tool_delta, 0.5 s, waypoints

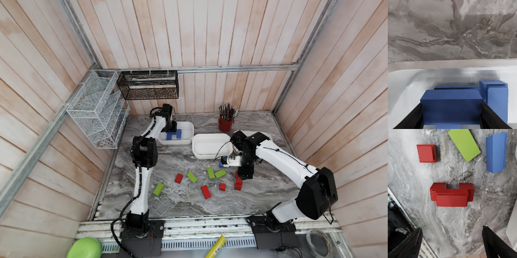R 227 761 344, 2 100 -3, 21 3 98, 76. L -182 851 688, 1 92 38, 100 0 -2, 63. Camera 897, -2 78 63, 100 2 0

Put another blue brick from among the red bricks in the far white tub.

R500500500500500500499 L507497500502502498512
